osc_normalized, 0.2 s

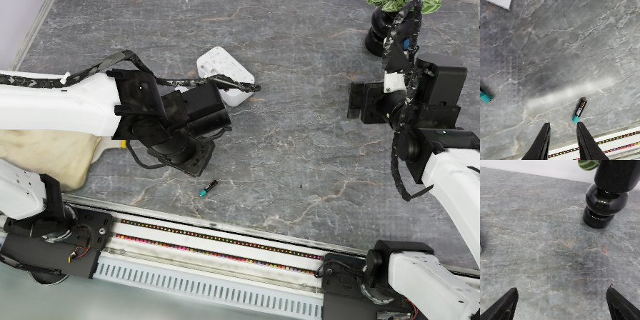R 328 -249 144, 79 20 -58, 24 -97 0, 91. L 151 66 76, 17 -12 -98, -28 -96 6, 26. Camera -104 -73 710, 39 8 -92, 18 -98 -1

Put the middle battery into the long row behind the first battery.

[0.000, 0.000, 0.000, 0.000, 0.000, 0.000, -0.99, -0.220, 0.050, -0.097, -0.023, -0.069, -0.298, 0.39]
